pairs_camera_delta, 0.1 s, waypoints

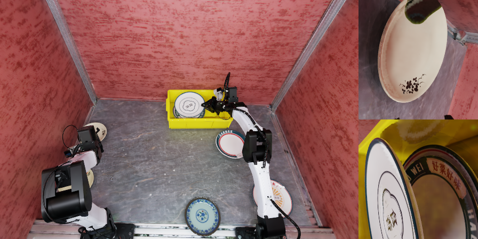R 142 -82 1091, -74 -8 67, 57 47 68, 5. L -420 100 915, -40 -16 90, -27 -92 -28, 31. Camera 883, 4 -63 -78

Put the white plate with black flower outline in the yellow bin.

R: position x=-3 y=+20 z=+22 rotation rx=-0.4 ry=-2.5 rz=-1.8 grip=+13 | L: position x=+0 y=+0 z=+0 rotation rx=+0.2 ry=+0.5 rz=+0.0 grip=-1
